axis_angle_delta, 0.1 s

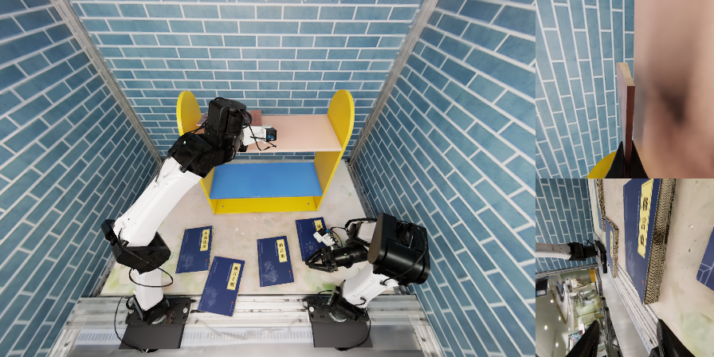R 132 -223 84, -9 92 -38, 3 -38 -93, 51. L 438 20 467, 95 -8 -29, -29 1 -96, 3. Camera -57 -58 801, 64 -1 -77, -1 -100 1

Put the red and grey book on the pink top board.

right gripper: 5.2
left position: -0.1 0.2 0.2; rotation: -0.67 -0.57 0.48 0.5; gripper: 0.0
